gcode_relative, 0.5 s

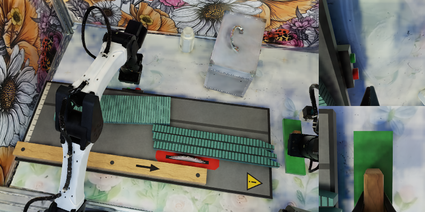R 245 -367 82, 39 -7 -92, -12 -99 2, 20. L 482 158 83, 18 -3 -98, 98 -12 18, 0. Camera -37 37 896, 45 3 -89, 3 -100 -2

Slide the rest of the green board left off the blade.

T1 G91 G1 X0.3 Y-0.2 Z-0.1 A-0.1 B0.1 C0.0 S0.0
